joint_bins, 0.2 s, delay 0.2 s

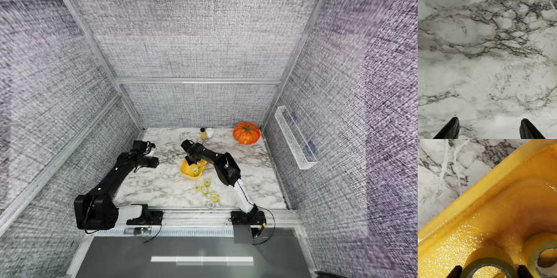R joints 46 129 106 -49 5 13, 365 49 45, 26 15 -95, 52 -86 1, 44. L joints 0 74 57 -50 4 7, 296 294 138, 40 -6 -91, -14 -99 0, 56. Camera -123 -70 878, 65 0 -76, 0 -100 0

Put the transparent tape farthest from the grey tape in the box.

128 128 128 128 128 128 84 128 128 128 128 128 128 152
